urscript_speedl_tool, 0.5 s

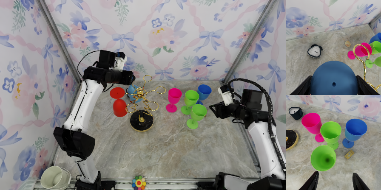R 370 649 445, -27 67 69, 94 3 33, 59. L -85 564 567, 43 67 60, 89 -23 -39, 73. Camera 902, -1 78 62, 100 1 0

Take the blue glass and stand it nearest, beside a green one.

speedl(in_tool([0.000, 0.000, 0.000, -0.01, 0.00, 0.00]), a=5) # right
rq_move(91) # right
speedl(in_tool([0.000, 0.000, 0.002, 0.00, 0.00, 0.00]), a=5) # left
rq_move(81) # left
